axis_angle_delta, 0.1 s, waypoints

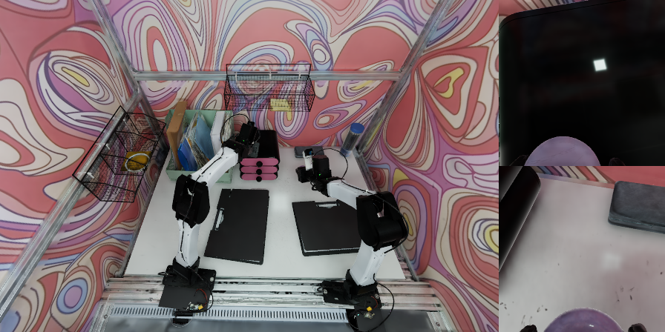R 493 -149 104, 76 25 -60, 30 -95 -1, 51. L 529 114 201, 74 -7 -67, -13 -99 -3, 45. Camera -143 38 891, 63 8 -77, 9 -100 -2

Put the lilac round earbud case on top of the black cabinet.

right position: 0.0 -0.1 -0.3; rotation: -0.86 0.43 -0.28 0.6; gripper: 4.5
left position: 3.3 -0.9 1.1; rotation: -0.51 -0.84 -0.17 3.5; gripper: 3.9
